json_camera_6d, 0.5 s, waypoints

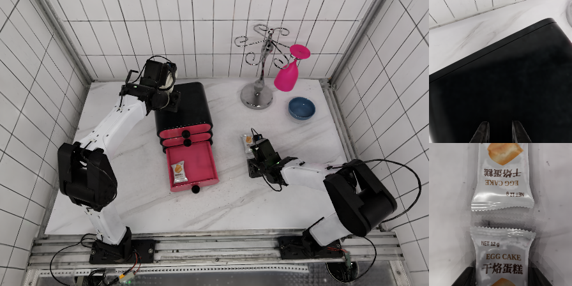R 163 83 961, -11 -1 99, 98 -17 11, 50. L -150 -152 879, 17 -13 98, 96 25 -13, 22. Camera 884, 1 -50 -86
{"right": {"position": [0.163, 0.083, 0.961], "rotation": [-0.164, -0.986, -0.027, 0.980, -0.166, 0.110], "gripper": 0.050}, "left": {"position": [-0.150, -0.152, 0.879], "rotation": [0.228, -0.959, -0.167, 0.959, 0.251, -0.131], "gripper": 0.022}}

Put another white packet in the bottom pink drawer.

{"right": {"position": [0.163, 0.086, 0.962], "rotation": [-0.168, -0.986, -0.019, 0.980, -0.170, 0.104], "gripper": 0.044}, "left": {"position": [-0.149, -0.136, 0.895], "rotation": [0.243, -0.964, -0.104, 0.957, 0.256, -0.137], "gripper": 0.022}}
